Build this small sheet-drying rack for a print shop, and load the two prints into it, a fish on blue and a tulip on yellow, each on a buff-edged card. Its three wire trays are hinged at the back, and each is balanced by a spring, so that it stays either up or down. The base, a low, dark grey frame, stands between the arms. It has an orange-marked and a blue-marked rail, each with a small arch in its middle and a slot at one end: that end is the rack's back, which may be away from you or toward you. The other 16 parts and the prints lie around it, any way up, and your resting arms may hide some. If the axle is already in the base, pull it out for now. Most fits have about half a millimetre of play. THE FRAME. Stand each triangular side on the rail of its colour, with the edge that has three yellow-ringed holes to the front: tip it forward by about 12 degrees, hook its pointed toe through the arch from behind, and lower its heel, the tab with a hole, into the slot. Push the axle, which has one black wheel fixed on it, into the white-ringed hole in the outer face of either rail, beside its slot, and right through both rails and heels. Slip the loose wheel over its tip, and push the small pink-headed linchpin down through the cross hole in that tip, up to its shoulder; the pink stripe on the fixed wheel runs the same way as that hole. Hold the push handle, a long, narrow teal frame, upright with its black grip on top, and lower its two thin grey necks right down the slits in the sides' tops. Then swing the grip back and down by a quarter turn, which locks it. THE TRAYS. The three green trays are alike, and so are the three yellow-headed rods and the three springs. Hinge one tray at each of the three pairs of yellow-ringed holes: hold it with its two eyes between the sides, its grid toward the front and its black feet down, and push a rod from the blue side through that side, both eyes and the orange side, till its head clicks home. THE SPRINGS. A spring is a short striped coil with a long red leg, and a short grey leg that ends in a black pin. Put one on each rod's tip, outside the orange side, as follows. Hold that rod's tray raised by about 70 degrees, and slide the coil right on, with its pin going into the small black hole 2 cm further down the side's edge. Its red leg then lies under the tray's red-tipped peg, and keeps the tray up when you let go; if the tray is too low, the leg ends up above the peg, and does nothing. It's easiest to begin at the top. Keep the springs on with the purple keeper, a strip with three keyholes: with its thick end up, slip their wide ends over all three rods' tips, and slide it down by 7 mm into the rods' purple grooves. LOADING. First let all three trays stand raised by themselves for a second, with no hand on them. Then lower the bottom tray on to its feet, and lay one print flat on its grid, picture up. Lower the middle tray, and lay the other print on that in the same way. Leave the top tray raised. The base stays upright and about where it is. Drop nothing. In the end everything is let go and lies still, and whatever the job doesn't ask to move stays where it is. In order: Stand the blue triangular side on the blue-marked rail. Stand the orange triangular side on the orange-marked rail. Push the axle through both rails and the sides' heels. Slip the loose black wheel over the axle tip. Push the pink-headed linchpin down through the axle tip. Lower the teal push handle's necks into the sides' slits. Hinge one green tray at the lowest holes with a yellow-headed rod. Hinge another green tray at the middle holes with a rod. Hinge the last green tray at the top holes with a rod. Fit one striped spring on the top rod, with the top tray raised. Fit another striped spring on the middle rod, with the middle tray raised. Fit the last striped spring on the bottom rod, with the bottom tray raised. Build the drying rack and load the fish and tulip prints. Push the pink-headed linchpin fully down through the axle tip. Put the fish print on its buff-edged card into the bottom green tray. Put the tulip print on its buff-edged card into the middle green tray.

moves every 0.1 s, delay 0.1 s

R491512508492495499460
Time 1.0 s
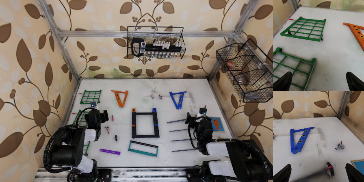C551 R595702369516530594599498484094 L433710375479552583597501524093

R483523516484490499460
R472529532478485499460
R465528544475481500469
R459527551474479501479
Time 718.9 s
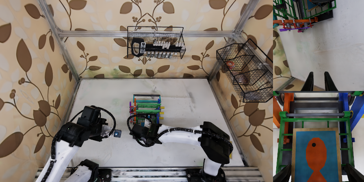C551 R518710339504585553600497497093 L463672330526586545483549415018

R519450449488499495500
R528444447481499495500
R537441450478500496500 L498501500499498501500
R543444451476500496500 L496502499499497501500
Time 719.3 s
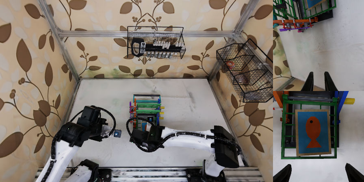C551 R522695326505591542600495500093 L463672330526586545484549415018

R545448452476499496500 L497494500498492502500
R545450453477497497500 L499487500497489503500
R543458469479496500500 L508472501498487503500
R542465485481494504500 L512464502499485503500
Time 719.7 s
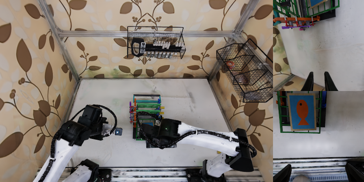C551 R532680314503597522600496503093 L464668331522586546488550414018

R541483514487496506500 L517458500502484502500
R537496532493496508500 L519455499504483501500
R540509538496497508500 L522455496506484499500
R541515537497496508500 L523454496507484498500
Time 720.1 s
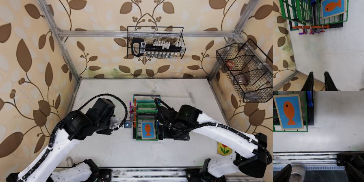C551 R549679326498599510600502497093 L478649332522582553496555417018

R543514533500496510500 L525456493508486495500
R544512531502496511500 L528456492509487493500
R547512526505495511500 L537459490510492490500
R548512524507495510500 L547463491510496488500
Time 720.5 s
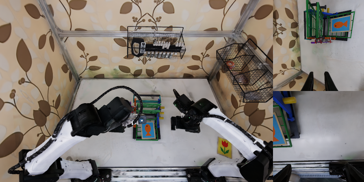C551 R564685335492599509599509490093 L492636328527575560504561421018

R550513518510495509500 L545492509509500494500
R551513515513495508500 L541515526507502500500
R552513509515495507500 L528534541506500505500
R552512506517495505500 L524541545505501507500
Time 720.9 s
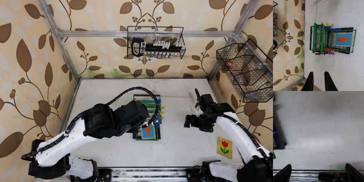C551 R588693339485597517597517483093 L504640334528572564504565425018

R551512501519495502500 L518545542504502507500
R551512498520495499500 L513545540503503506500
R549511493521496496500 L508542535502503504500
R548511490521496493500 L506538531501502503500
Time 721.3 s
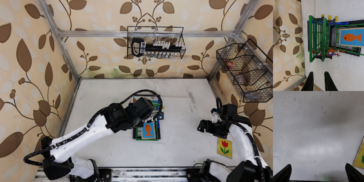C551 R605699336486595530596520479093 L505654345521574564500566425018

R545511486520496489500 L505531524501502503500
R543510483520496486500 L505526519500501503500
R540510479518497483500 L503518511
R538510475517499481500 L500512505499501502500
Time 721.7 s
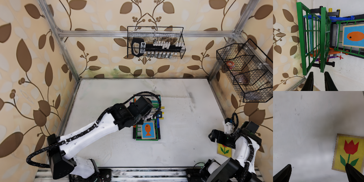C551 R622708325501589545595513472093 L506663351518575564499565424018

R531510475513500481500 L498507501
R526509476511501482500 L498505500
R517506481508503487500 L498505500
R511505484506505492500 L498505500
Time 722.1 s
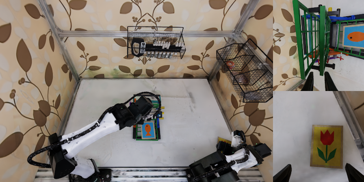C551 R630713315516585550593504463093 L506664352518575564499565424018

R505500494505502495500 L498505500
R502497501504499497500 L498504500
R501494506504497497500 L499502500
R500494507504497498500
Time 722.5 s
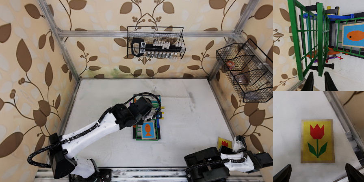C551 R631714312521584550592500460093 L505665352518576563497564424018

R500494506504498499500
R499495506504498499500
R500495505504498499500
R500496504
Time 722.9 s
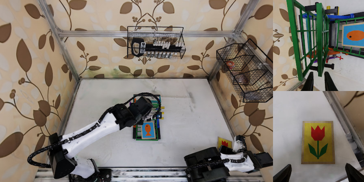C551 R631713313521583552592501461093 L505665352518576563497564424018

R500498502
hold
hold
hold
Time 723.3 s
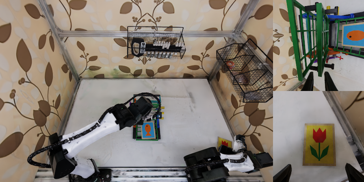C551 R631713314521582554593501462093 L505665352518576563497564424018

R515503505500504495500 L502500503501499499500
R529506511501507491500 L505501506501499497500
R527517517501506492500 L506505508501499497500
R522525519500505496500 L506509510501499497500
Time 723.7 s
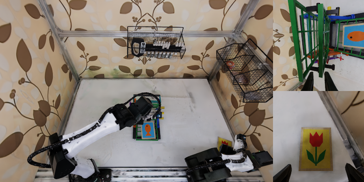C551 R635715317525580555592498462093 L506665353519575564498565424018

R511526514498503499500 L505513510
R506522509497502501500 L505514511
R502514503497502500500 L505513509500500501500
R500508500497501500500 L505511508
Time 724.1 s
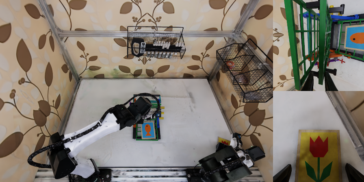C551 R634723321520582554593502463093 L506669355519574564500565424018

R499505498 L504509505499500501495
R499504497497501500500 L502507503499500501495
R500504497497501500500 L503506499
R500504497497501500500 L504507495499500499500
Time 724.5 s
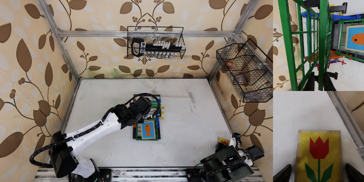C551 R634724321520582554593502463093 L506670356519574564500565424015

R500504497497501500500 L504509491
R500504497497501500500 L504509488499500497500
R499504498 L505507484499500495500
R499503498 L504505482500500494500
